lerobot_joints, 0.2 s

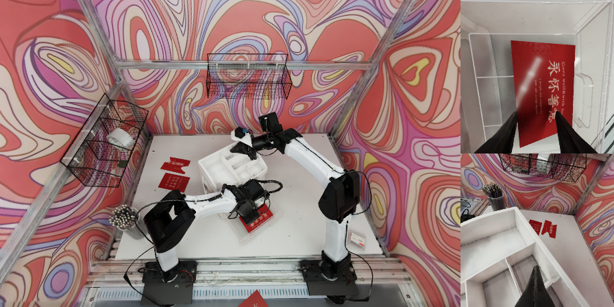R joints 29 116 111 -39 -49 -45, 391 58 269, 5 89 -44, 99 1 13, 0. L joints -56 101 64 -35 5 2, 207 -15 49, 11 -31 -95, -85 -53 7, 50. Camera -123 75 879, 63 -1 -77, -1 -100 0
{"right_j1.pos": 29.1, "right_j2.pos": 115.9, "right_j3.pos": 110.5, "right_j4.pos": -38.7, "right_j5.pos": -49.0, "right_j6.pos": -45.1, "right_grip.pos": 0, "left_j1.pos": -55.8, "left_j2.pos": 101.2, "left_j3.pos": 64.1, "left_j4.pos": -34.6, "left_j5.pos": 4.8, "left_j6.pos": 2.2, "left_grip.pos": 54}

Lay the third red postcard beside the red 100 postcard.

{"right_j1.pos": 29.0, "right_j2.pos": 117.5, "right_j3.pos": 109.3, "right_j4.pos": -41.6, "right_j5.pos": -47.5, "right_j6.pos": -45.4, "right_grip.pos": 0, "left_j1.pos": -57.8, "left_j2.pos": 97.8, "left_j3.pos": 65.4, "left_j4.pos": -36.5, "left_j5.pos": 8.4, "left_j6.pos": -4.2, "left_grip.pos": 49}
